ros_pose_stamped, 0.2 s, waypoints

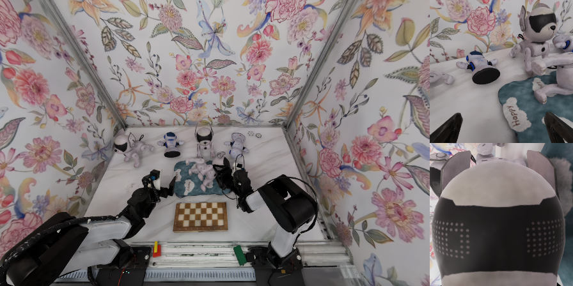R 355 -61 87, 72 65 -25, -24 -10 -97, 60. L 309 182 117, 95 -21 -21, -24 -97 -9, 96. Camera -52 -59 796, 64 0 -77, 0 -100 0
right_pose: {position: {x: 0.3551, y: -0.0606, z: 0.0867}, orientation: {x: -0.707, y: 0.351, z: -0.222, w: 0.572}}
right_gripper: {position: 0.0598}
left_pose: {position: {x: 0.3090, y: 0.1822, z: 0.1166}, orientation: {x: 0.769, y: -0.121, z: 0.626, w: 0.041}}
left_gripper: {position: 0.0962}

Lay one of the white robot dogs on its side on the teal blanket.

right_pose: {position: {x: 0.3651, y: -0.0605, z: 0.0917}, orientation: {x: -0.674, y: 0.325, z: -0.268, w: 0.607}}
right_gripper: {position: 0.0194}
left_pose: {position: {x: 0.2891, y: 0.1321, z: 0.1066}, orientation: {x: 0.778, y: -0.152, z: 0.603, w: 0.094}}
